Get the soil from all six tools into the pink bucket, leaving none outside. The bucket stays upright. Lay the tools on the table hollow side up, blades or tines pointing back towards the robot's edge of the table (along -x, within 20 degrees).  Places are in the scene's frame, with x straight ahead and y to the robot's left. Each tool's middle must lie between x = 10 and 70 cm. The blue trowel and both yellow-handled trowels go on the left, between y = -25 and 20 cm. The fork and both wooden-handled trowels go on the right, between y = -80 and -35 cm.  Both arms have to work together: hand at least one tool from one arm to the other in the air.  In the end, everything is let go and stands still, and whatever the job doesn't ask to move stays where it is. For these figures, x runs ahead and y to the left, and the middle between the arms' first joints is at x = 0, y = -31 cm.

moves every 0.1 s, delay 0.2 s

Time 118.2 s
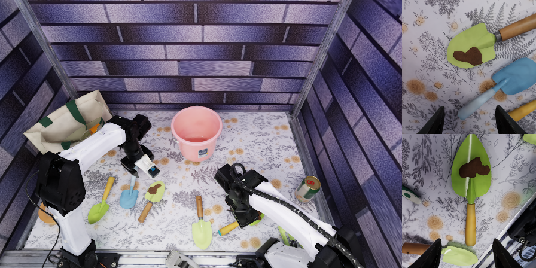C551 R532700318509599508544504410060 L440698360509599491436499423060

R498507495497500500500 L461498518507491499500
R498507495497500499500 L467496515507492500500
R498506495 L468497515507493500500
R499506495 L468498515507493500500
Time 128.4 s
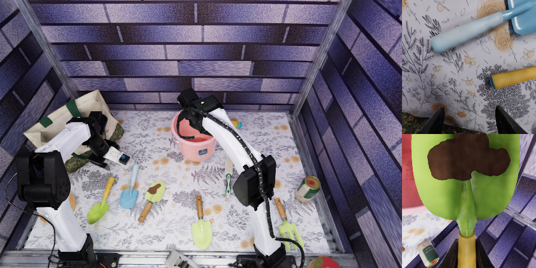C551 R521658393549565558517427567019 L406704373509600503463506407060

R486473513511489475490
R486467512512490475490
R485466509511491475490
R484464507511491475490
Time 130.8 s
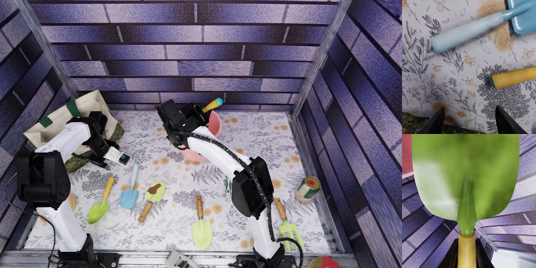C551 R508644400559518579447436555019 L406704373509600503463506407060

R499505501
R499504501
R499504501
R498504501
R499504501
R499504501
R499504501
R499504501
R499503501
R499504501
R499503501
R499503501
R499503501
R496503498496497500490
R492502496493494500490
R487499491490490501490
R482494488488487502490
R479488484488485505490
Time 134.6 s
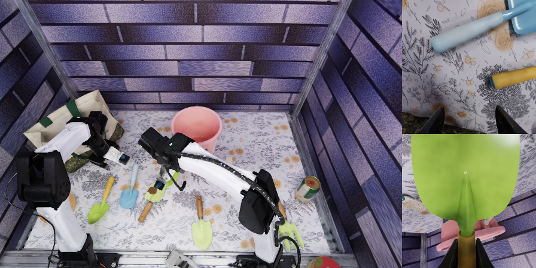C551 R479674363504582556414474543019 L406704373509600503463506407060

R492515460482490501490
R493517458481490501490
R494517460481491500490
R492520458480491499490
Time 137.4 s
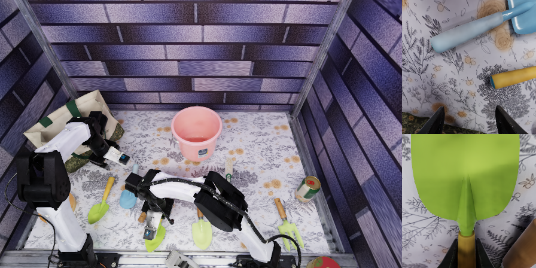C551 R461721325499600494402500520019 L406704373509600503463506407060

R502500491495500500490
R502500491495500499490
R502499491495500500490
R502499492495500499490
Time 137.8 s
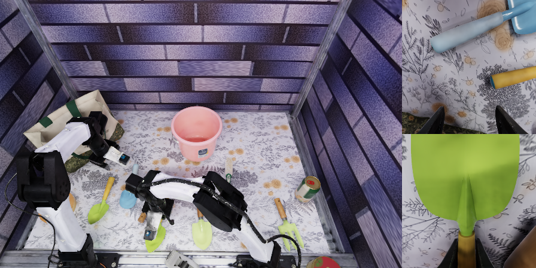C551 R460721325499600493402500520019 L406704373509600503463506407060

R502499493496500499490
R503499495
R501499498
hold
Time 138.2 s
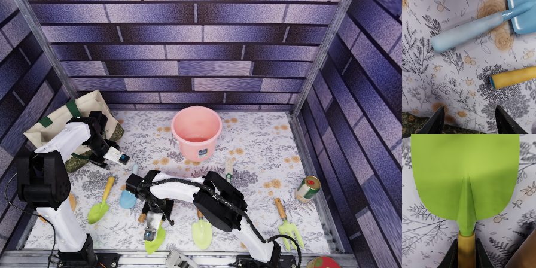C551 R461721323499599490402501520019 L406704373509600503463506407060

hold
R498499502
R498499502
R498499502
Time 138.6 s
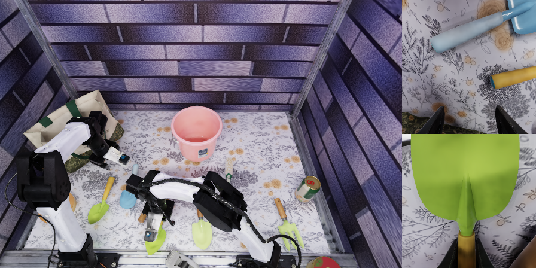C551 R461722323500599489402502520019 L406704373509600503463506407060

hold
hold
R499500501501500501528
R500500501501500500528
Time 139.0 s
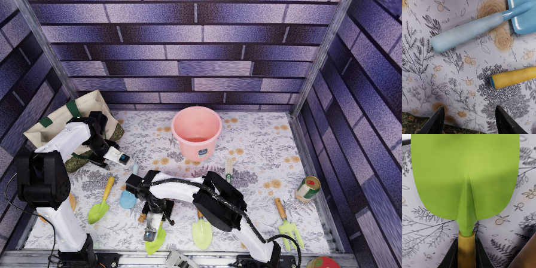C551 R461721323500599489402502520019 L406704373509600503463506407060

R500500501501500500523
hold
hold
hold
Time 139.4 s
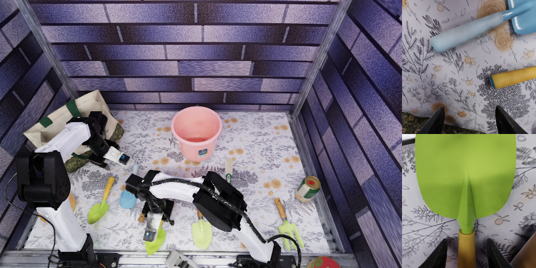C551 R461721323500599489402502520046 L406704373509600503463506407060

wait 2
R504491500500500499500
R508482498499500497500
R510470500500500496500
R510461501501501495500
R509458505505503496515
R508458507508504496515
R505464506511505495508
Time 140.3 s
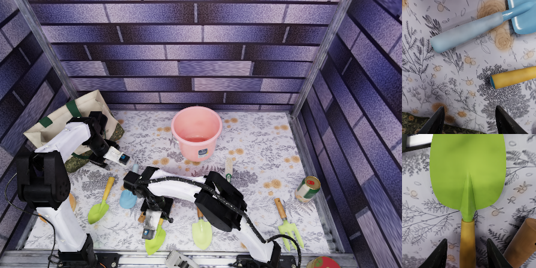C551 R461714324502599490402504520052 L406704373509600503463506407060

R501469506512505495500
R491476507514505495500
R484484508514506495500
R488495508511506494500
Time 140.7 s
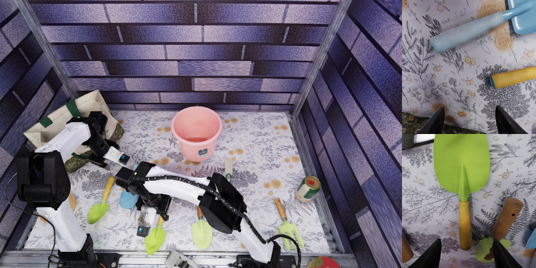C551 R458704326503600501403503523060 L406704373509600503463506407060

R492503506509505493500
R496504506507505493500
R492500507508504496500
R492499505507504497500
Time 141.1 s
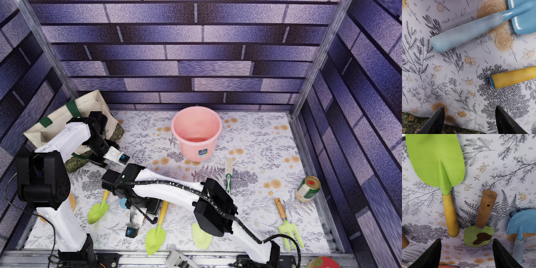C551 R451702327505599511403502526060 L406704373509600503463506407060

R496500503505503496500
R497502503505503496500
R499503504504503496500
R499503503504503496500
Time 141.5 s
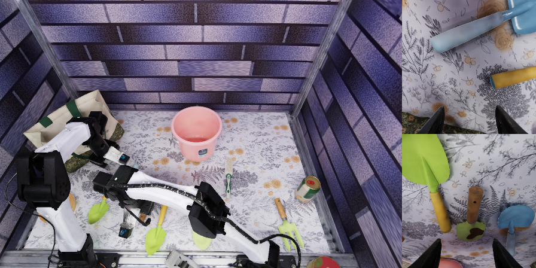C551 R447701328505598517404500527060 L406704373509600503463506407060

R498503503504502497500
R497502503504502498500
R501503502503502497500
R502503502503502497500
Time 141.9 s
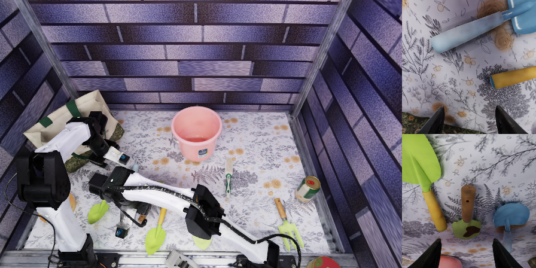C551 R445701329505598520404500528060 L406704373509600503463506407060

R504503502502502497500
R504503502501501497500
R504503502
R503504502
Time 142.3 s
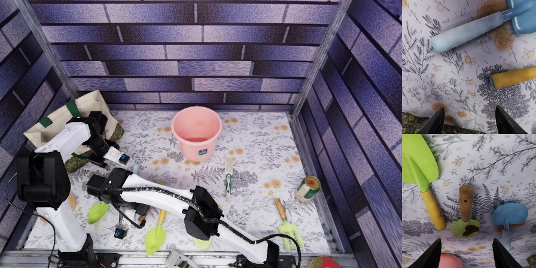C551 R444701329506598521404500529060 L406704373509600503463506407060

R503504502
R502503502
R501501501
hold
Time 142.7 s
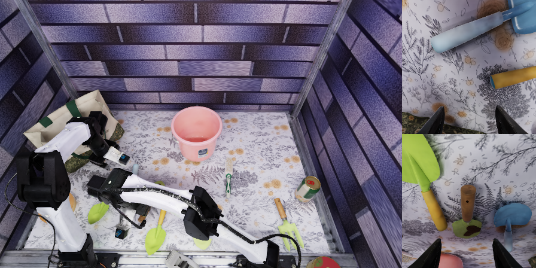C551 R445702329508597522404502529060 L406704373509600503463506407060

hold
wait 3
R496504502501501502492
R493509504501501504492
R492519505501501504500
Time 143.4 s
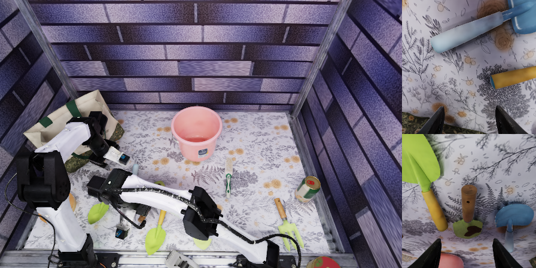C551 R445702329508597522404502529057 L406704373509600503463506407060

R493525505501501504500
R494524504501501504500
R495519503501500505500
R496513503501500505500
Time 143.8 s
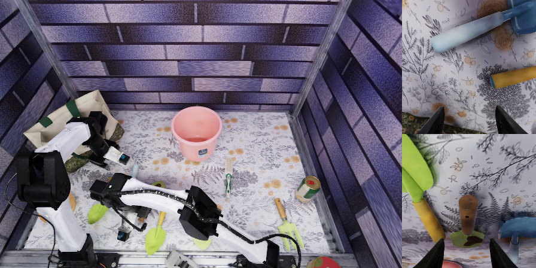C551 R445712329511597521405504530053 L406704373509600503463506407060

R496508504501500505500
R495501504502500506500
R496498504501500505500
R498497504501500505500
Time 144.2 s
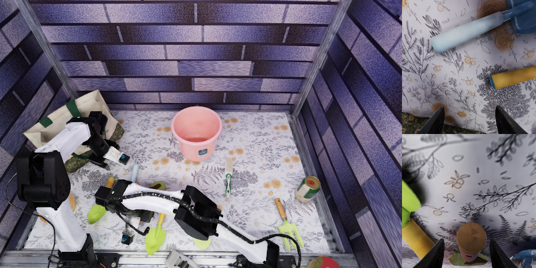C551 R446720329512597521405505530053 L406704373509600503463506407060

R498495504501500505500
R499497504501500504500
R500499504501500503500
R500499504
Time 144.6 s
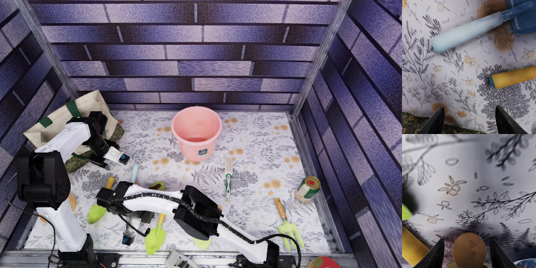C551 R446721329510597521405504530053 L406704373509600503463506407060

R500499504
R500499503
R500498503
R501498503
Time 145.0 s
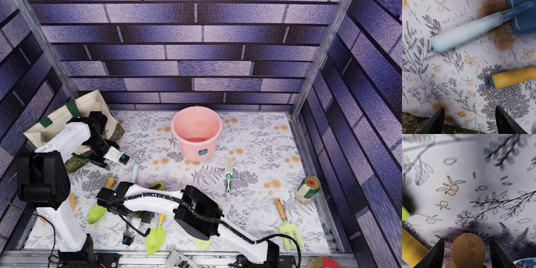C551 R446721329510597522405503530053 L406704373509600503463506407060

R501498503500500502484
R501496503500500502484
R502496502499500500460
R502496500499500499463
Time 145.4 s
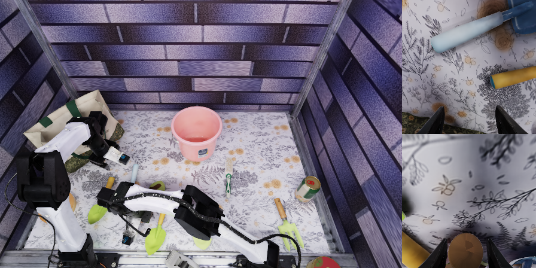C551 R445721330508597523405501530037 L406704373509600503463506407060

R501496499499500499479
R501496498499499500479
R500496497499499500479
R500496497
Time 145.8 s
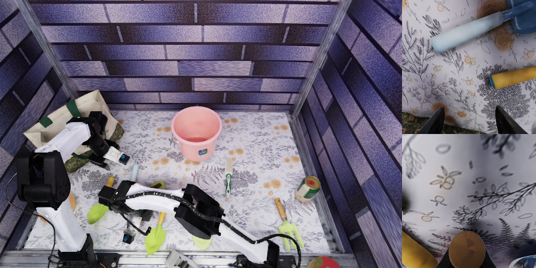C551 R446721330508597522405501531022 L406704373509600503463506407060

R500496498
R500496498
R499496498
R498496499
R497497499
R497498500
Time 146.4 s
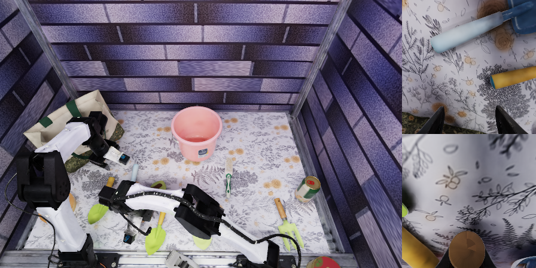C551 R447721330510597522405503531022 L406704373509600503463506407060

R498499500
R498499500
R498499500
R498499500
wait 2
R502492499500500499490
R505485499500500498490
R507473500
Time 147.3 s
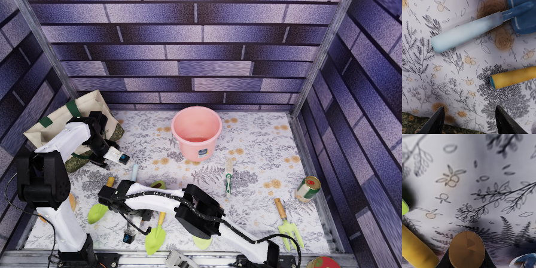C551 R446720330509597522405502530022 L406704373509600503463506407060

R510466501500499497490
R512455505502498498490
R514446510503496500490
R521437516505496501490
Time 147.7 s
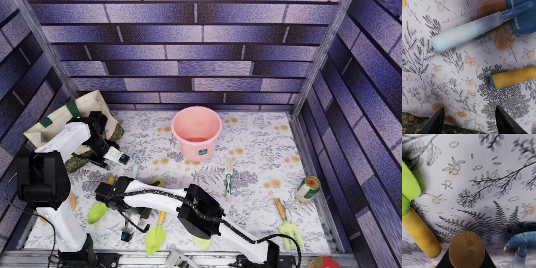C551 R446712330508597522404502529022 L406704373509600503463506407060

R527432522507496502490
R534432527509497502490
R537435528509496502490
R540441531509497502490
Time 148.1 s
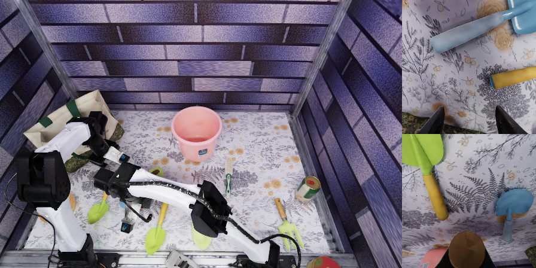C551 R450692335502596526403495526022 L406704373509600503463506407060

R542446533508497502490
R542455541507500503490
R542463546505501503490
R535476547503503504490
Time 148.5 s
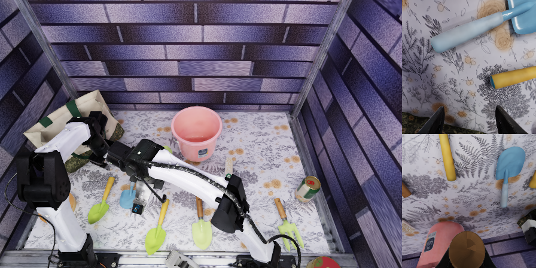C551 R462672345494594534404485524022 L406704373509600503463506407060

R526485544501504505490
R518489540500504507490
R508492526499502506490
R506496528499504508490
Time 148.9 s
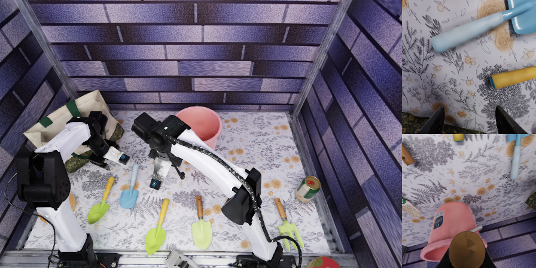C551 R474665360493593537407481530022 L406704373509600503463506407060

R506502532498507509490
R506506536497508510490
R506505543497512514490
R503506545498514517490
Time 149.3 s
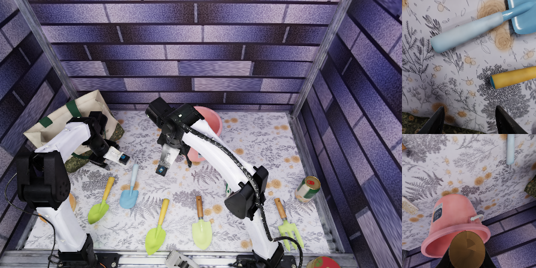C551 R479661368487592537411473536022 L406704373509600503463506407060

R496508540497515520490
R491508536497516522490
R487510530496516523490
R486508527496517524490
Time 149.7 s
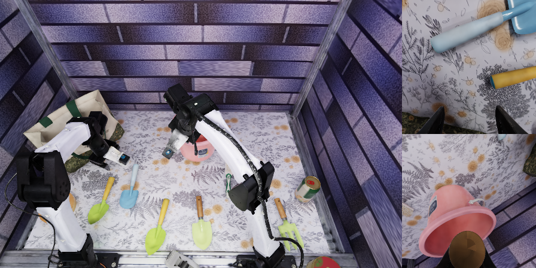C551 R483660378479590538420461547022 L406704373509600503463506407060

R486502523496518525490
R487494521497519527490
R488488519498519528490
R489486518497519528490
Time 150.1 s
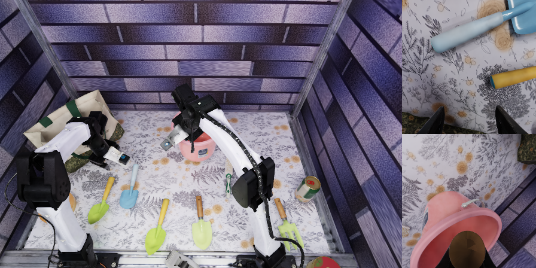C551 R482666385468588536439452563022 L406704373509600503463506407060

R490486518496519527490
R491488519495519527490
R493490518494519527490
R495489518494519527490
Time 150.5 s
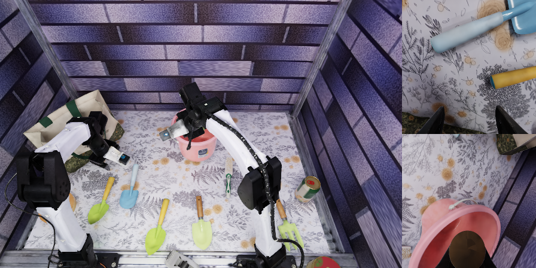C551 R481665388457582539462445574022 L406704373509600503463506407060

R496486519494518528490
R496484520494518528490
R497484521494517528490
R497484521494516529490
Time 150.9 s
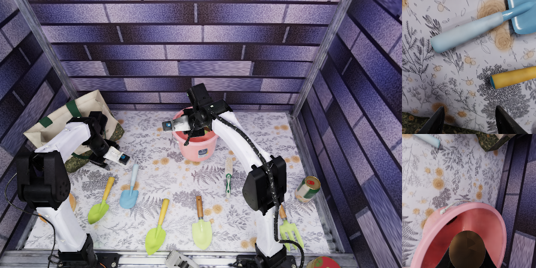C551 R482665392449576540488447584022 L406704373509600503463506407060

R497487521494515529490
R497488521494515529490
R495487517497511523490
R494487515498509520490
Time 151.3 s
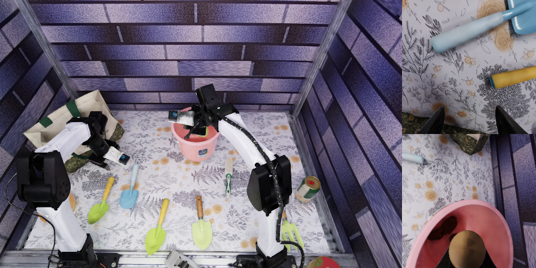C551 R484666396441568543513455588022 L406704373509600503463506407060

R493488513499507518490
R495491512499507518490
R497492511499506515490
R497491511500505514490
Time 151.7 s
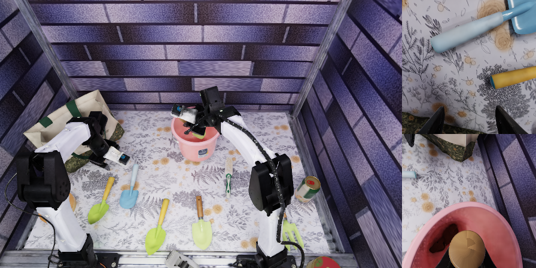C551 R483667399436562545526462589022 L406704373509600503463506407060

R496489511501505514490
R496493511500505515490
R497494509500504512490
R497490508502503510490
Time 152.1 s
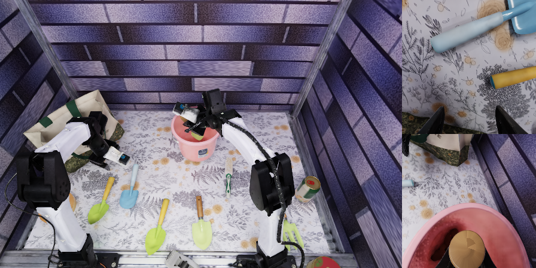C551 R483668400433559546532467589022 L406704373509600503463506407060

R497487507503502508490
R497489505503501507490
R498491504503501506490
R498491504503501505490
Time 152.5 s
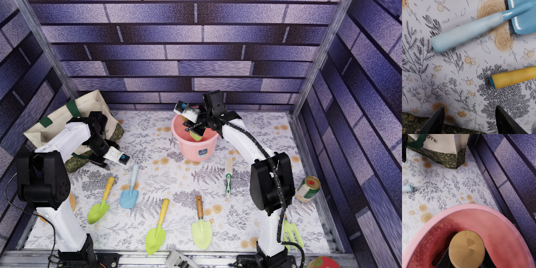C551 R482668401432556547536470588022 L406704373509600503463506407060

R498491504503501504490
R499490504503500503490
R499492503503500502490
R500496501
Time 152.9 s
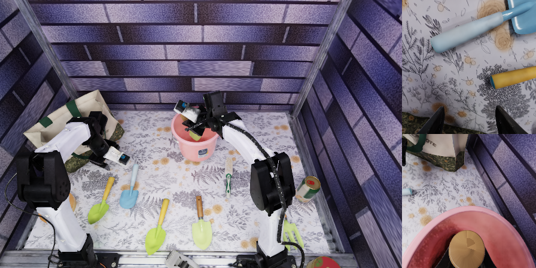C551 R482667402430553548538470587022 L406704373509600503463506407060

hold
hold
R500502500
R500503499
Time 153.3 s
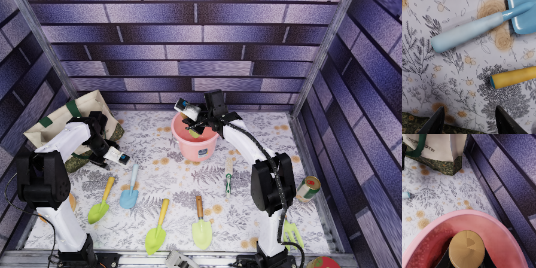C551 R482665403430551550539469587022 L406704373509600503463506407060

R500503500
R500503500
R500503500
R500503500
R500503500
R500503500
R500503500
R500502500
R500502500
R500502500
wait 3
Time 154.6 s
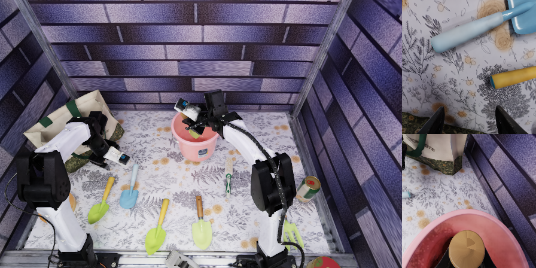C551 R482666403430551549539469587022 L406704373509600503463506407060

R503497498497502499490
R506493496495505498490
R511485493492508497490
R514476492491512496490
R515466491492513497490
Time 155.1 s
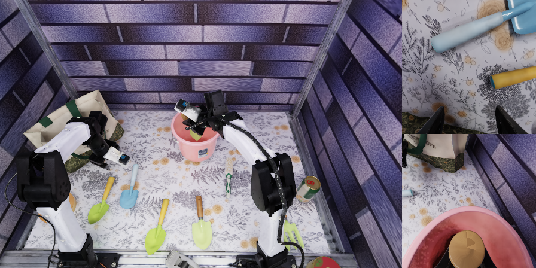C551 R483667402431554548539472588022 L406704373509600503463506407060

R516461490493513497490
R515459489495513498490
R514458488496512499490
R513461486496512499490
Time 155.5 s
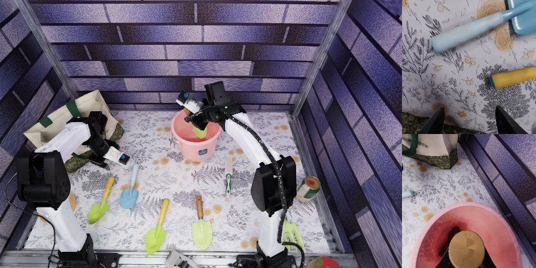C551 R487656401439560552548476584022 L406704373509600503463506407060

R513462486496511499490
R515466485495512499490
R518471484494513499490
R519484483491514498490
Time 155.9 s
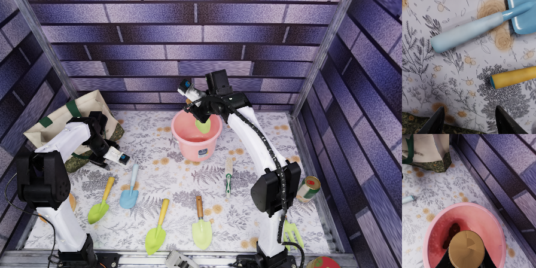C551 R490643398444561556556477580022 L406704373509600503463506407060

R521492483490514497490
R524499482488516496490
R527502482487517496490
R531514482484519496490
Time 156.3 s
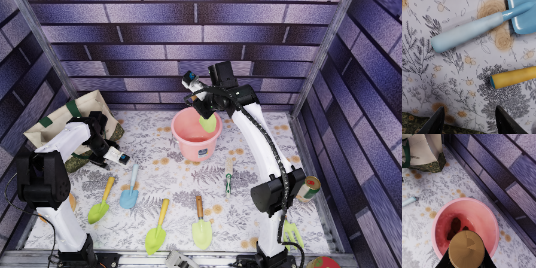C551 R495638394450564558563481575022 L406704373509600503463506407060

R535524482481519496490
R528522486485515497490
R529525485485515496490
R530526485486515496490
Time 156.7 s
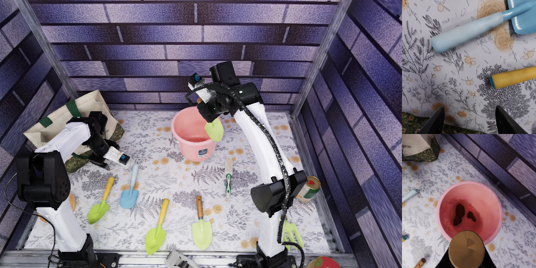C551 R501642388460574554572489569022 L406704373509600503463506407060

R528523485487514496490
R530526485487514496490
R530528485486515496490
R528526485487513496490
